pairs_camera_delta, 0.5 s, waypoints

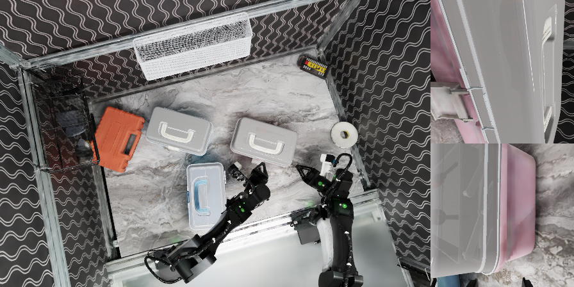R 355 104 1147, -56 -51 66, 60 31 74, 31. L 185 97 1122, 37 -69 63, 29 -55 -78, 30. Camera 1246, 0 -17 -98

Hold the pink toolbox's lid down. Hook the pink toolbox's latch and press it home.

R: position x=+0 y=+0 z=+0 rotation rx=+0.0 ry=+0.2 rz=+0.1 grip=-1 | L: position x=-1 y=-2 z=-7 rotation rx=-0.2 ry=+4.4 rz=-3.3 grip=-1
